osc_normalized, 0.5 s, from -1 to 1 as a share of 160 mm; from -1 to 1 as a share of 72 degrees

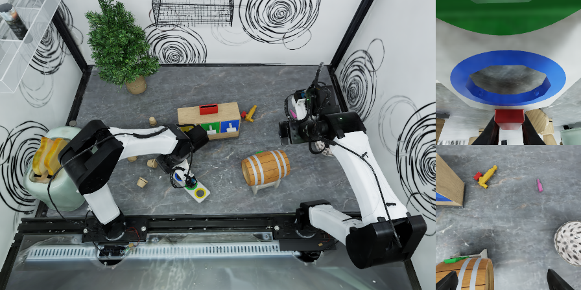R 251 -265 200, 50 8 -86, 15 -99 0, 94. L 231 148 31, 31 36 -88, -71 70 4, 23. Camera -199 -8 881, 51 -2 -86, -2 -100 1

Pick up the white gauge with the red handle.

[0.000, 0.000, 0.000, 0.000, 0.000, 0.000, -1.00, -0.001, -0.001, 0.001, -0.001, 0.000, 0.000, 1.00]
